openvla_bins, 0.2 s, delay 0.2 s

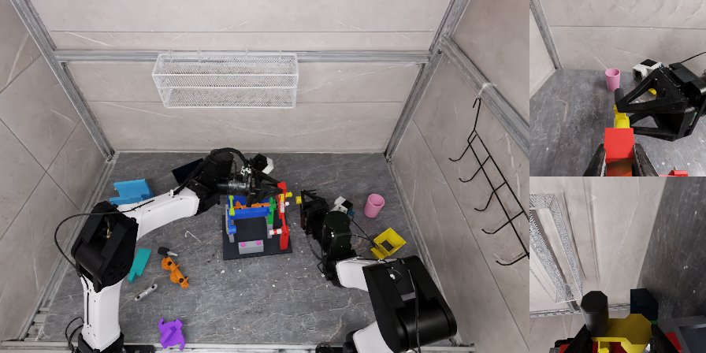R 117 69 866, -34 -63 70, 4 74 68, 45. L 35 32 830, 96 7 25, 11 76 -63, 22. Camera 873, 0 -65 -76

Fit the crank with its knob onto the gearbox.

128 128 129 128 129 128 0 128 128 128 128 128 128 0
